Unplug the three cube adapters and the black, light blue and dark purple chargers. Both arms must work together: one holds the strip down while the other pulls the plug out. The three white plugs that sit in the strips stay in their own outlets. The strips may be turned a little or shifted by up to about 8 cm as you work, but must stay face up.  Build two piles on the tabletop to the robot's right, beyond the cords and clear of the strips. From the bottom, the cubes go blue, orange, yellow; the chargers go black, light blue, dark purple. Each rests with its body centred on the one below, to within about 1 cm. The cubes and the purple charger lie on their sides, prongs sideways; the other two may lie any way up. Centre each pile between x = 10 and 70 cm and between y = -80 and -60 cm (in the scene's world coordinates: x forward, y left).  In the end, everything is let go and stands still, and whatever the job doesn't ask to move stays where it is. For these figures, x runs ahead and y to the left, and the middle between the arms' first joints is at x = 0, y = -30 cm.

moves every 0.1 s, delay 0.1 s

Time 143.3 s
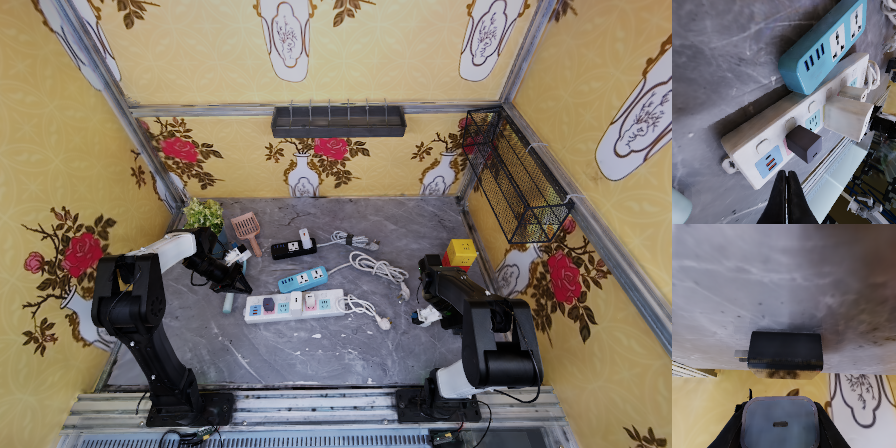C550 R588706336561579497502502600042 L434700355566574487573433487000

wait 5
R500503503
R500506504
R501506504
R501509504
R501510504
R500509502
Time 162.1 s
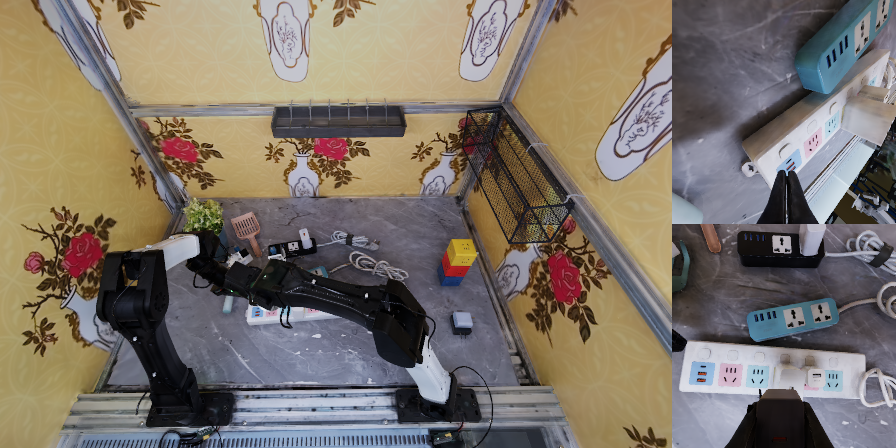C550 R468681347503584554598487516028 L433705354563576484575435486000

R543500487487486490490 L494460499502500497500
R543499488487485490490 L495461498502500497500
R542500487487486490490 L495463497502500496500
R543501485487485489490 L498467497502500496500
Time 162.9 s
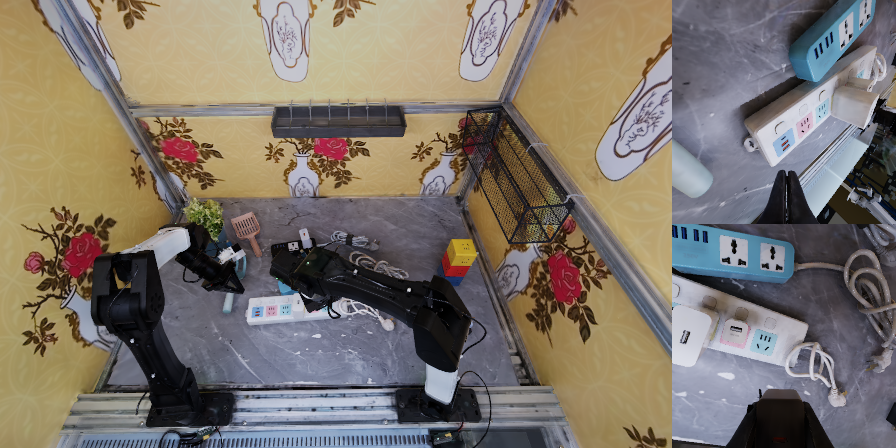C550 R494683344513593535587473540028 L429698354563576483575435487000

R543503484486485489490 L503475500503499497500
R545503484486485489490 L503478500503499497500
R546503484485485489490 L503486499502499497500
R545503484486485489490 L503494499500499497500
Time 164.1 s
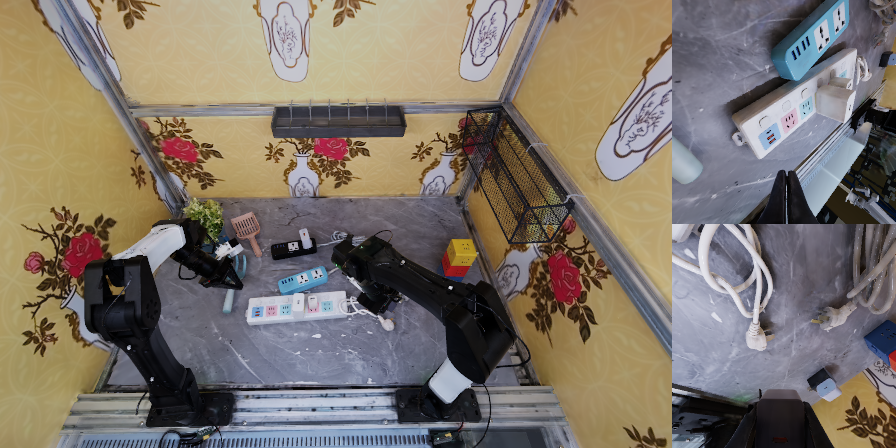C550 R534687340536593510559469574028 L430691354565575486573434486000

R544501489486485487490 L500502501
R546501489485484487490 L500502501
R547500489485483486490 L500502500
R543500489485484487490
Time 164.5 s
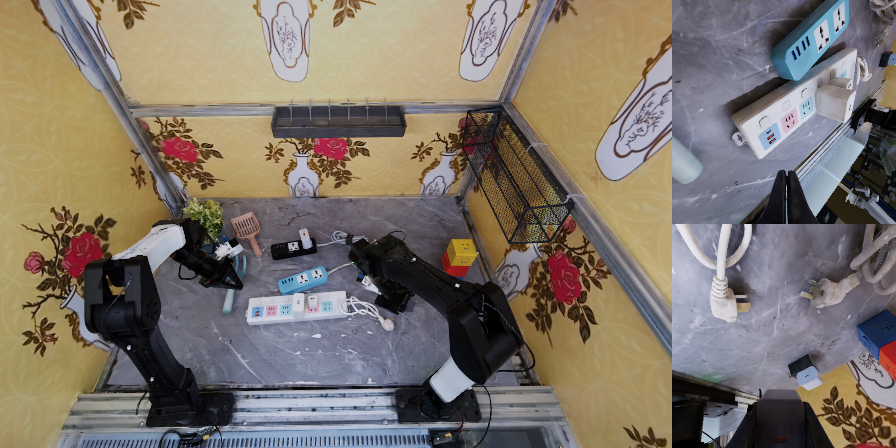C550 R546689340545589505547472584028 L430691354565575486573434486000

R545500490485484487490
R546500491485484487490
R541500491486485488490
R542500493486484487490
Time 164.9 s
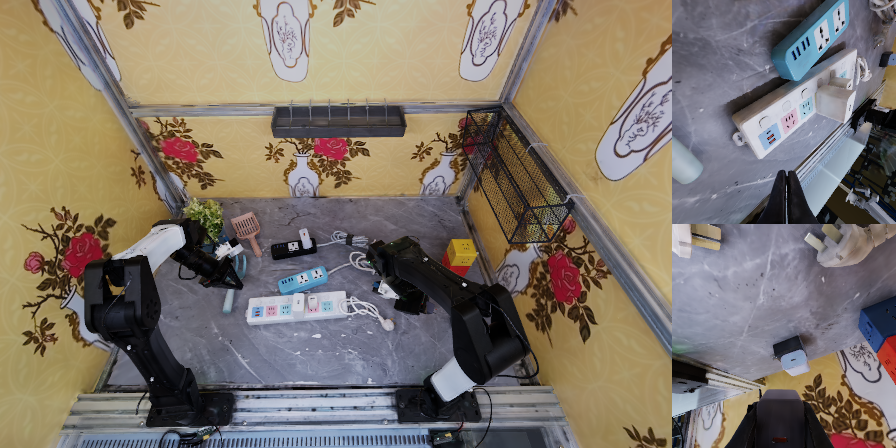C550 R560690339555584499535478591028 L430691354565575486573434485000

R544501494485483487490
R540501494486484488490
R542500495486484488490
R540500497487484488490
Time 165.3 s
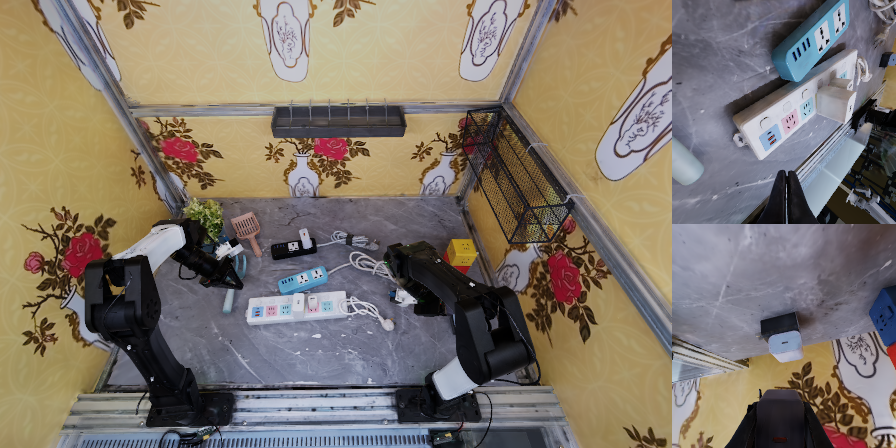C550 R573691338564577496523486596028 L430692354565575486573434485000

R537501496487485488490
R532504497488486490490
R525506498490488491490
R519507498491489493490
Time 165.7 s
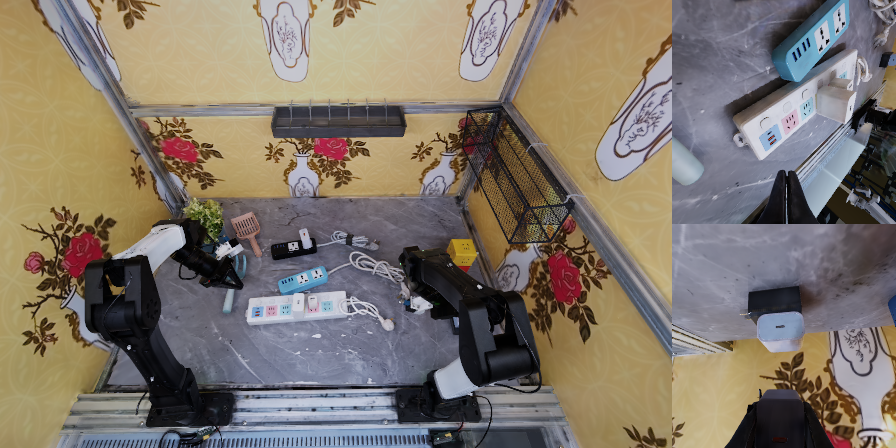C550 R583693338571570496512493599028 L430692354565575486573434485000

R515506498493491494490
R511503497494493495490
R508504497495495496490
R505505496496496497490
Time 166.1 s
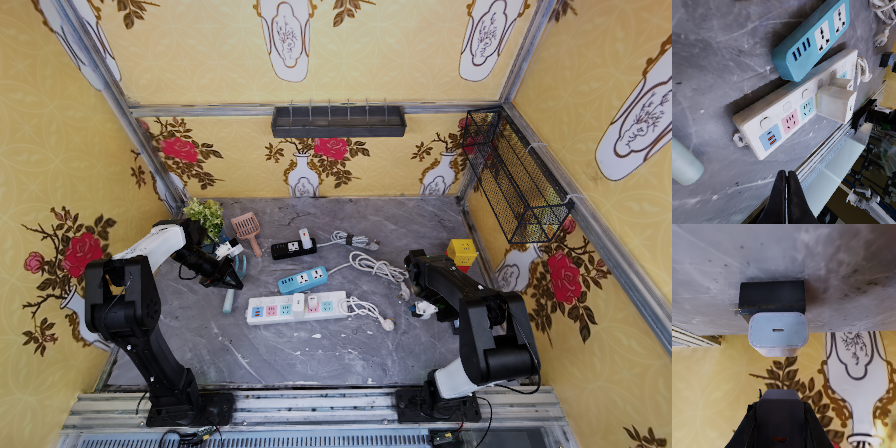C550 R587695339574567498505497600028 L430692354565575486573434485000

R505507494496497498490
R504509493495497498490
R504509493495498498490
R503507494495498498490
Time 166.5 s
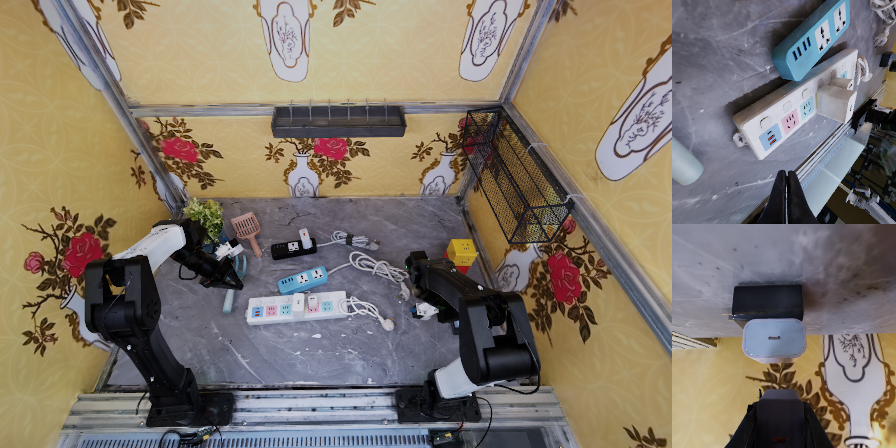C550 R588697339575567500504496600028 L430692354565575486573434485000

R503505493494498498490
R503503492494498498490
R503503492494498498490
R503503491494498498490
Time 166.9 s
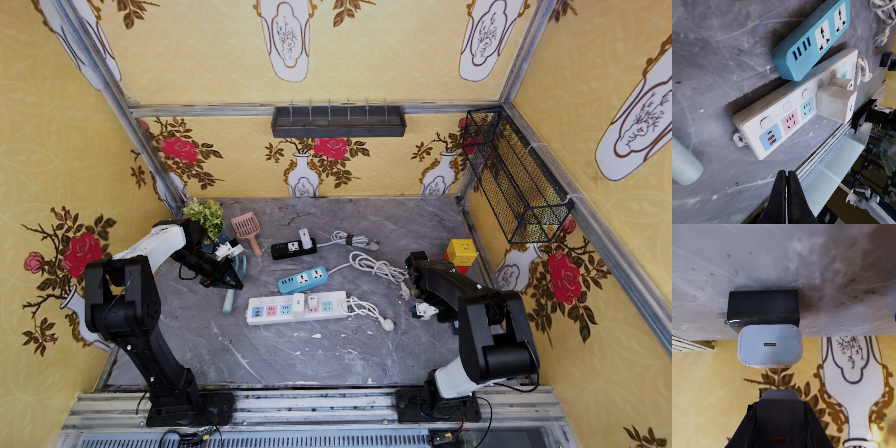C550 R588698340575567500503496600028 L430692354565575486573434485000

R503502491494498498490
R502502492495499498490
R501500495497499499490
R501500496
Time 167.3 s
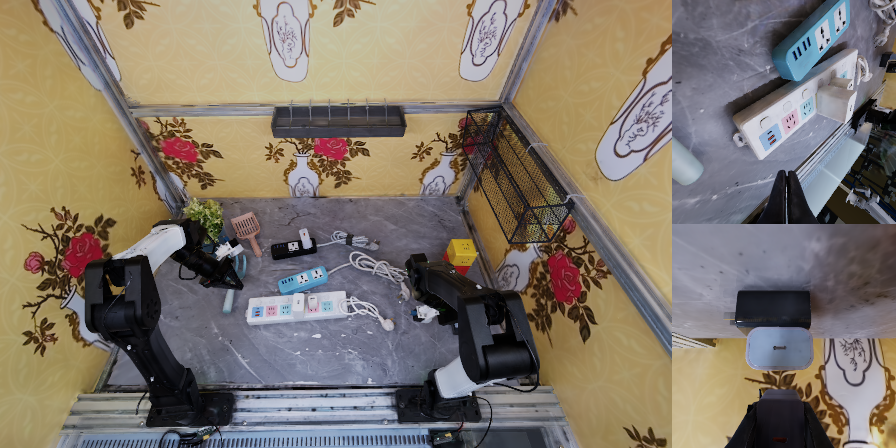C550 R589699338575566499502499600028 L430692354565575486573434486000

R501500496
R500499498
hold
hold
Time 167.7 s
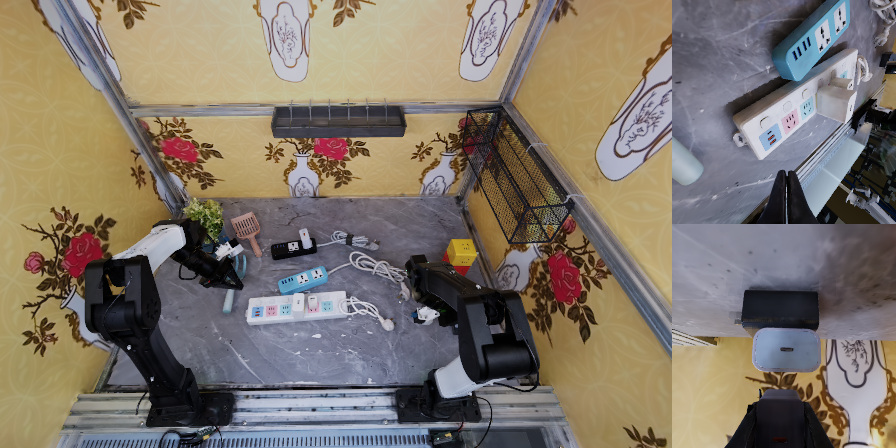C550 R589699337576565498501501600028 L430692354565575486573434486000

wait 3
R500502503
R499505504
R499505505
R499508505
